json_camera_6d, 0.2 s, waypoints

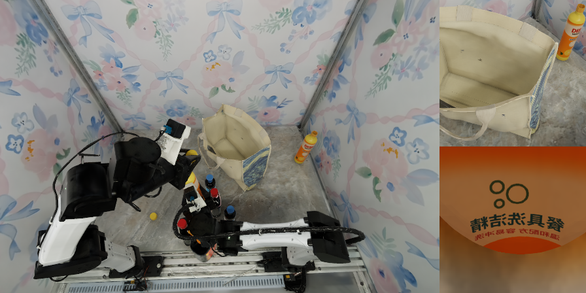R -94 149 675, -37 -67 64, 91 -39 11, 47. L -73 26 503, 56 -28 78, 80 42 -42, 31. Camera 918, -1 -61 -80
{"right": {"position": [-0.094, 0.149, 0.675], "rotation": [-0.172, -0.630, -0.757, 0.915, -0.387, 0.115], "gripper": 0.047}, "left": {"position": [-0.073, 0.026, 0.503], "rotation": [0.211, -0.860, -0.465, 0.802, 0.424, -0.421], "gripper": 0.031}}

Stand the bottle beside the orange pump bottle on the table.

{"right": {"position": [-0.091, 0.132, 0.654], "rotation": [-0.049, -0.630, -0.775, 0.935, -0.301, 0.186], "gripper": 0.003}, "left": {"position": [-0.087, 0.032, 0.523], "rotation": [0.275, -0.864, -0.423, 0.845, 0.426, -0.321], "gripper": 0.000}}
